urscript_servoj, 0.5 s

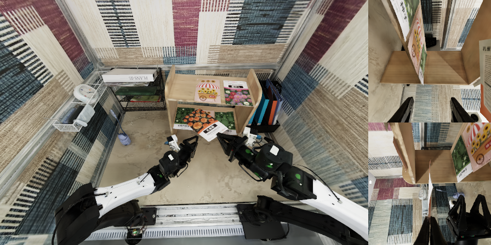R joints 57 47 54 -14 21 91, 225 -85 379, 81 57 -12, -9 -8 -99, 2. L joints -54 73 34 37 -15 -88, 276 1 259, 78 -63 -5, 2 -4 100, 46. Camera -41 58 799, 63 -1 -78, -3 -100 -1
servoj([0.9938, 0.8208, 0.9463, -0.2357, 0.3612, 1.5921]) # right
rq_move(249) # right
servoj([-0.9462, 1.2671, 0.5900, 0.6483, -0.2678, -1.5428]) # left
rq_move(123) # left

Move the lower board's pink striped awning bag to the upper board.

servoj([1.2355, 0.7883, 0.7968, -0.0132, 1.1383, 1.5767]) # right
rq_move(255) # right
servoj([-1.1150, 1.7146, 0.7820, 0.9875, -0.8435, -1.5214]) # left
rq_move(120) # left
